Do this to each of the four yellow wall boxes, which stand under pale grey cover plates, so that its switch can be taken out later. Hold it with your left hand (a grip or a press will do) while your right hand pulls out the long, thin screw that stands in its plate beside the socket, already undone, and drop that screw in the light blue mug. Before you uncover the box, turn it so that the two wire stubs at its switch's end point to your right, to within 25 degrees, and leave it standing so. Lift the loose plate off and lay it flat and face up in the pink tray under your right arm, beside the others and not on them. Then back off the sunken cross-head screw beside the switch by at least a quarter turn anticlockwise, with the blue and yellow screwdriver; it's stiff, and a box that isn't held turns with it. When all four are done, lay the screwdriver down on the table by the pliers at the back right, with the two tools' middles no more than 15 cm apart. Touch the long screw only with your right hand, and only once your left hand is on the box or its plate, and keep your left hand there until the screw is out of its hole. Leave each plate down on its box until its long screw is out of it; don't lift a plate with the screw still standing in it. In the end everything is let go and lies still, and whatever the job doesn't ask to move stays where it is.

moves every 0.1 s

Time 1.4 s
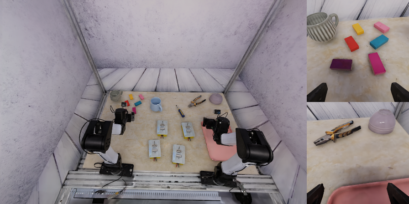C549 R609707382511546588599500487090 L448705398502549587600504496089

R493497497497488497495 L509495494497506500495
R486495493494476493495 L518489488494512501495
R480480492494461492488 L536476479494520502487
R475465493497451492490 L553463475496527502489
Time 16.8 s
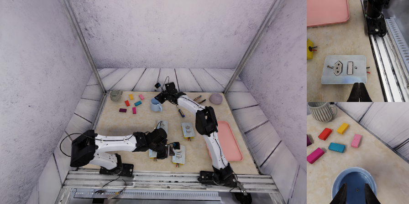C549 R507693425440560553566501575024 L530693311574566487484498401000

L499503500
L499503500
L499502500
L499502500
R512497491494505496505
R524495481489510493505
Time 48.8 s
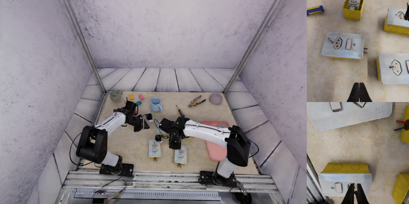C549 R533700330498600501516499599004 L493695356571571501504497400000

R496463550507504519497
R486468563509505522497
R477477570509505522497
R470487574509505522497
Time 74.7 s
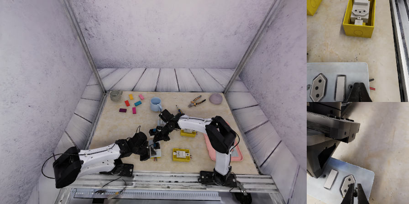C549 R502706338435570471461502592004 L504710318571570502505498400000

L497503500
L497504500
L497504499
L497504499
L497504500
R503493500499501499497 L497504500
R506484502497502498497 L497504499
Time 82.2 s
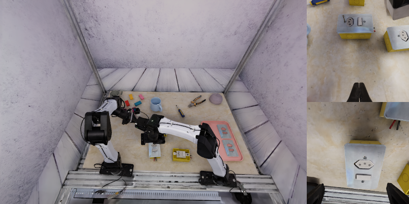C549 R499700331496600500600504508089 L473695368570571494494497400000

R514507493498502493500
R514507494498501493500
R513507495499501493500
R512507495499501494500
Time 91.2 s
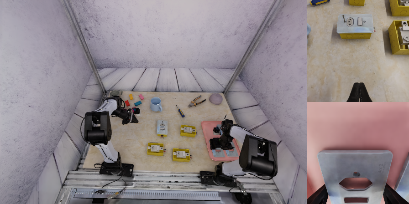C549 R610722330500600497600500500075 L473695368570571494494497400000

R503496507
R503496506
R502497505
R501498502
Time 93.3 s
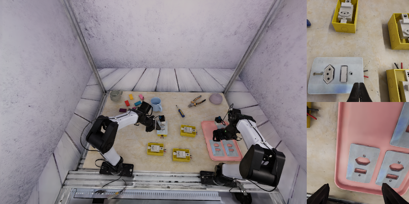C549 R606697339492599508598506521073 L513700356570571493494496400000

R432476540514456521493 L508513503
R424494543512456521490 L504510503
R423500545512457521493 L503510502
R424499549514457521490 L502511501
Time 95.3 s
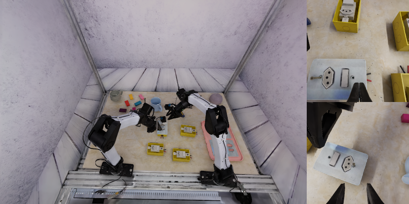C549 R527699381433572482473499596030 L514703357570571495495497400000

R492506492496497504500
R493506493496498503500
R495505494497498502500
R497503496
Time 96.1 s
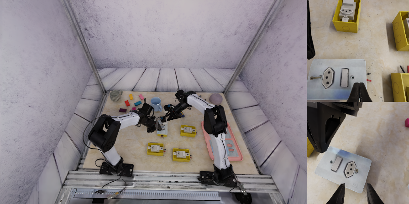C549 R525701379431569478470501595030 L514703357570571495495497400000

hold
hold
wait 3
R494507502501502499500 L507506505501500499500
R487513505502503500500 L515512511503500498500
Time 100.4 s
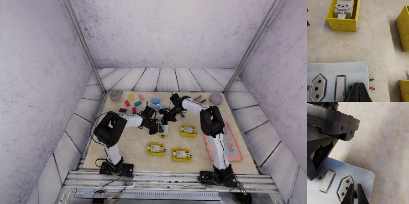C549 R517708378431570479472501596004 L518711357571570493493498400000

R500487500 L496506499499499503500
R500487500 L496506500499499503500
R500488500 L496506500499499503500
R500488500 L496506499499499503500
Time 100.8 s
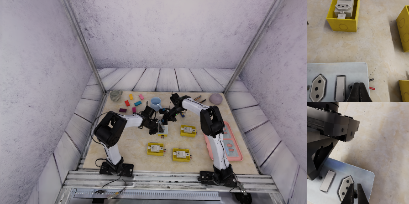C549 R517708378432570479472502596004 L518711357571570493493498400000

R500489500 L496506499499499503500
R500491500 L496506500499499503500
R500492500 L495506500499498503500
R499493500 L495506500499499503500
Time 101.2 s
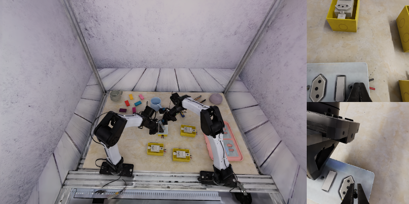C549 R517707378432570478472502596004 L518711357571570493493498400000

R499493500 L496506499499499503500
R500493500 L496506499
R500494500 L496506499
R499496501 L496506499499499503500
R498500503 L496506499
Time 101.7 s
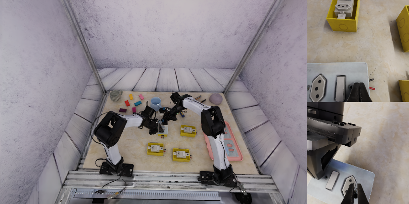C549 R518705377432570479472502596004 L518711357571570493493498400000

R498502502 L496506499
R498502502 L496506499
R498502502 L496506499
R499502502 L496506499
R499502501 L496506499
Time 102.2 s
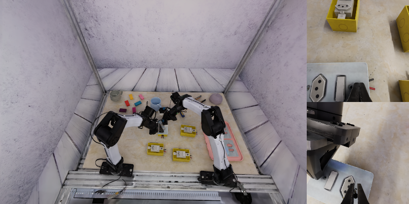C549 R517705377431570479472501596004 L518711357571570493493498400000

R499502501 L497506499
R500502500 L497506499
R500502500 L496506499
R500502500 L496506499
R500502499 L496506499
R501493504498502500497 L497506499
R503483507496505499497 L497506499
R505473530497519499497 L496506499
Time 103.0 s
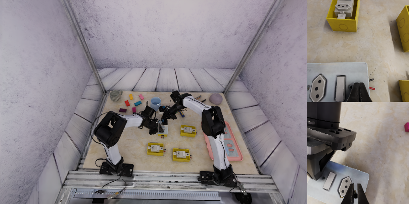C549 R516701380430569481474500596004 L518711357571570493493498400000

R508470549496532499497 L496506499
R503472565496544500497 L493495495497499504500
R498466581500551501497 L491484491495499505500
R487465590503556503497 L487467493492496504514
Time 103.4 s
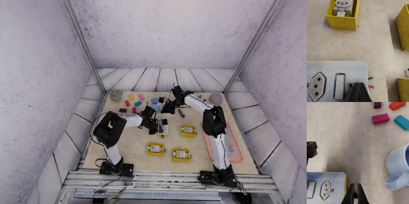C549 R516696395429570503510506599004 L516711356568572492494495400001

R481466596505558505497 L486451497489494502506
R480483590505554504497 L475440513481482498511
R480505580503548502497 L466432528474470494505
R486524558500535500497 L458435533468462494518
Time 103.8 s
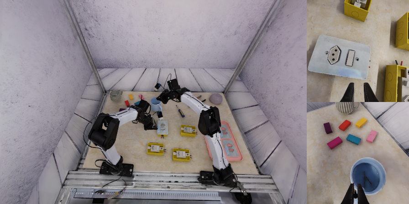C549 R508688417435566538552502585004 L504701362564576492518475405015

R492528541500524498497 L459438530464461493512
R500516527501516498497 L463438528463462493518
R503502521504511499497 L464440530463462493512
R504496515504508500497 L465445527464464493517
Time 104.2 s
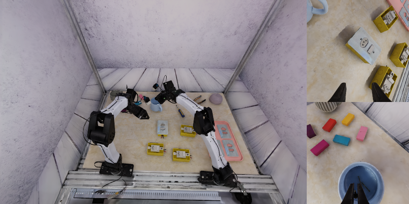C549 R506694423442568544563503578004 L488687376565576496555448435037

R504498512504506499497 L467448524466466493511
R503499511504505499497 L477455520477476492509
R503499511504504499497 L487460519488484491500
R501498509504503500497 L498469510496492491500
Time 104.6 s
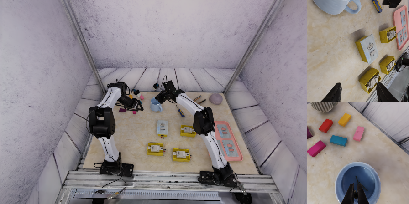C549 R507694424443568547565502576004 L478680384566575496570437465048

R500499507503502500497 L505474505500496491500
R500501505 L508476504503498491500
R500503502 L508476506504498491500
R500503501 L508477507506499491500
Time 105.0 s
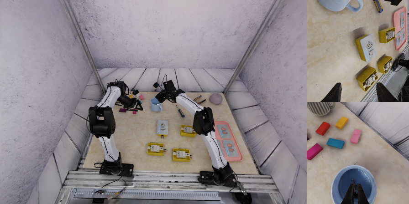C549 R507693426444566550566500575004 L478679383566575494570436469048

R500503499 L508477507506499491500
R500502499 L507479507506499492500
L505482505505499494500
L504487503504500496500
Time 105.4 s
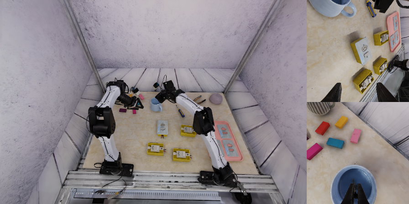C549 R507694426444567550566500575004 L479676384570571496567432469048

L502491502504500498500
L501493501503500499500
L500496500
hold
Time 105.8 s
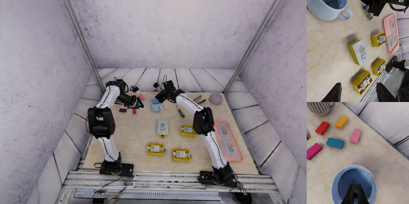C549 R507694426444567550566500575004 L480673385572570498565432467048

hold
L499502500
L499502500
L499502500
L499502500
L499502500
L500502500
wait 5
R500501500500500500540
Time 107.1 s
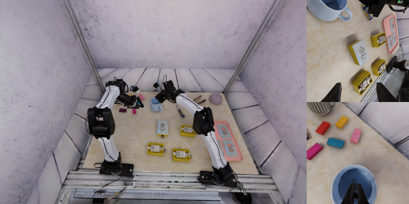C549 R507694425444567549566500575010 L480673385572570498565432467048

R500501500500500500540
R500500500500500500540
R500501500500500500528
R500501500500500500521
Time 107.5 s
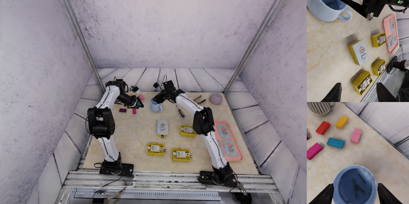C549 R507694425444567549566500575066 L480673385572570498565432467048

R500501500500500500507
hold
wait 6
R508501487492510497500
R516500475484519494500
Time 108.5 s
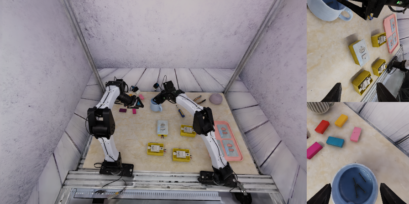C549 R508697424447570548569502573069 L480673385571570498566432467048

R522496451475530490507
R524479433472537488507
R524475421471540487508
R526484415469541486505
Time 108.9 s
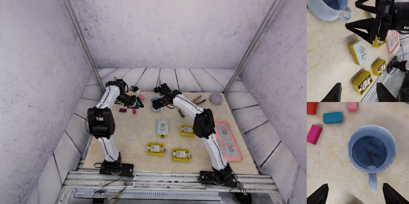C549 R509696405467586538587512549079 L480673385571570498566432467048

R531502413466542483507
R536514412464542481505
R536513418466538481506
R532508425470534482500
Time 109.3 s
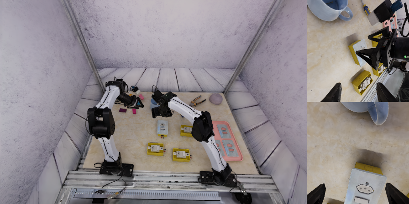C549 R514701379490599512599508513087 L480673385571570498566432467048

R524504446479524485500
R517502463486515489500
R512499479492509493500
R509499488495505495500
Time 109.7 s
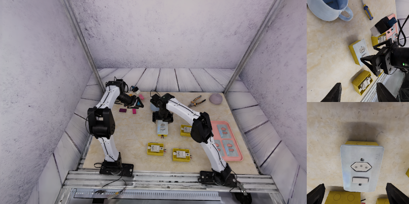C549 R516702370498600501600502497087 L480674385571570498566432467048

R509499491497503495500
R508498493497502495500
R508498493498501496500
R508498494498501496500
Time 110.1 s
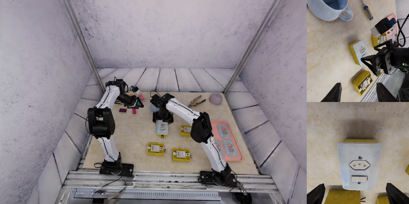C549 R517702369499600499600501496087 L480674385571570498566432467048

R506498495499501496500
R505498496499500497500
R503498499
R502498501
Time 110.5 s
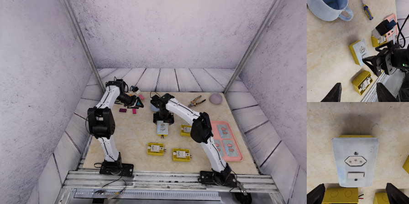C549 R518702367502600497600498495087 L480674385571570498566432467048

R501498503
R500500502
R500500502
hold
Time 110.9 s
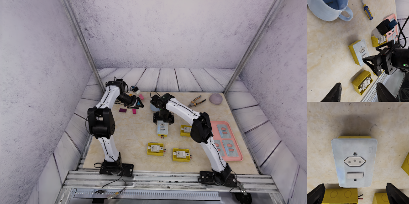C549 R518701367502600498600498495087 L480674385571570498566432467048

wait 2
R496507504502500502500
R492515507503499503500
R494524505503499502500
R496530502
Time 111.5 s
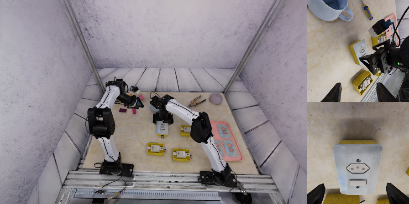C549 R518706369501600499600499495087 L480674385571570498566432467048

R500528498500499500500
R501523497499499500500
R500512498
R499507498
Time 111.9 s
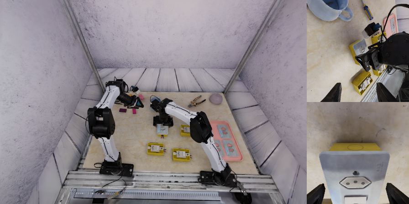C549 R518713368502600498600498496087 L480674385571570498566432467048

R499504498
R500503498
R501503497
R501503497
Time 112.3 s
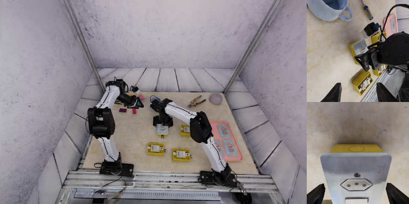C549 R518713368502600498600498496087 L480674385571570498566432467048

R501502497
hold
R499499499
R499498499
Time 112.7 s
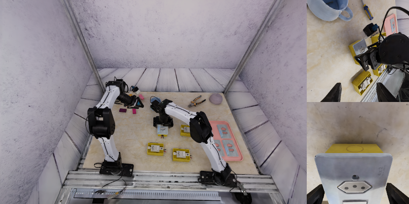C549 R518714368502600498600497496087 L480674385571570498566432467048

R499497499
R499497499
R499497499
R499497499
R499497500
R499497500
R499497500
R500497500
R500497500
R500497500
R500497500
R500497500
R500498500
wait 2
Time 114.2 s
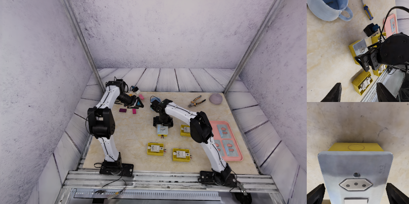C549 R518713368502600498600498496087 L480674385571570498566432467048

hold
hold
R500501500500500500476
R500501500500500500476
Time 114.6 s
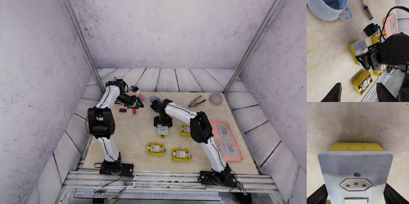C549 R518713368502600498600498496076 L480674385571570498566432467048

R500500500500500500486
R500500500500500500488
R500501500500500500488
R500501500500500500488
R500500500500499500490
R500500500500497500490
R500500500500486500490
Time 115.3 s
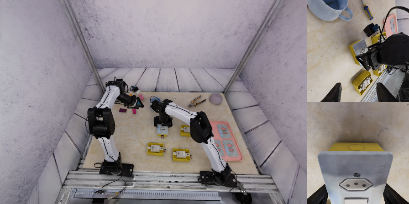C549 R518713368502600498600498498076 L480674385571570498566432467048

R500500500500475500490
R500500500500462500490
R500500500500452500490
R500500500500446500490
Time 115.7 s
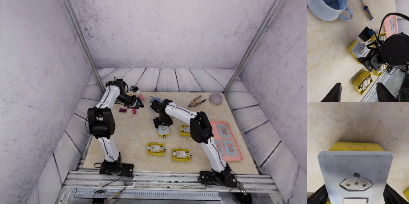C549 R518713368502600498595499531076 L480674385571570498566432467048

R501500500500443500490
R500500500500442500490
R500500500500441500490
R501500500500441500490
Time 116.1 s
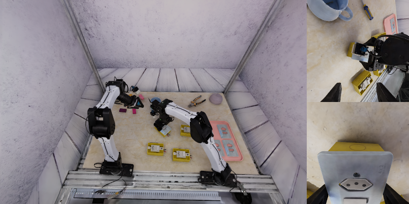C549 R519713368502600499565500576076 L480674385571570498566432467048

R501500500500440500490
R501500500500447500490
R501500500500453500490
R501500501500467499490
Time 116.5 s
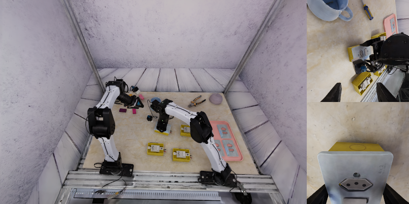C549 R519713369502600500522500598076 L480674385571570498566432467048

R501500501501478499490
R501500501500488499490
R501500501500493500490
R501500501500496500490
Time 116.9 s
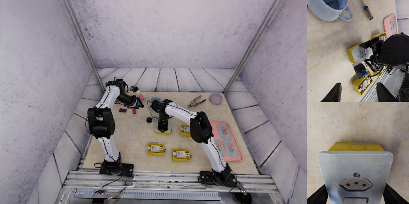C549 R519713369502600500508500600076 L480674385571570498566432467048

R500500501
R500500500
hold
hold
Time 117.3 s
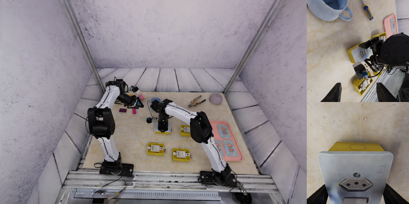C549 R519713369502600500506500600076 L480674385571570498566432467048

R503491498499501499490
R506481494497502497490
R508467497499506498490
R510457501501511500490
